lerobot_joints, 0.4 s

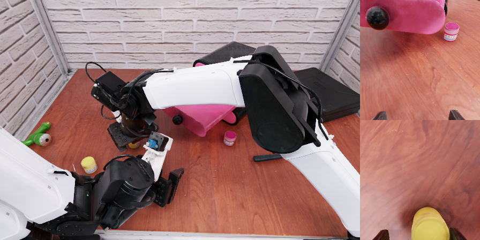R joints 62 140 118 -43 10 21, 288 190 38, 34 28 -90, 63 -77 0, 55. L joints -73 78 5 43 -38 -19, 177 71 64, 79 -47 -40, -51 -86 0, 57. Camera -128 33 502, 73 2 -68, 2 -100 -1
{"right_j1.pos": 62.2, "right_j2.pos": 139.9, "right_j3.pos": 118.1, "right_j4.pos": -43.2, "right_j5.pos": 10.4, "right_j6.pos": 20.8, "right_grip.pos": 62, "left_j1.pos": -72.6, "left_j2.pos": 78.3, "left_j3.pos": 5.4, "left_j4.pos": 43.2, "left_j5.pos": -38.1, "left_j6.pos": -18.7, "left_grip.pos": 64}

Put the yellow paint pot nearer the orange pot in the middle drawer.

{"right_j1.pos": 61.5, "right_j2.pos": 140.7, "right_j3.pos": 117.6, "right_j4.pos": -41.7, "right_j5.pos": 10.3, "right_j6.pos": 20.2, "right_grip.pos": 63, "left_j1.pos": -72.6, "left_j2.pos": 78.3, "left_j3.pos": 5.4, "left_j4.pos": 43.2, "left_j5.pos": -38.1, "left_j6.pos": -18.7, "left_grip.pos": 65}
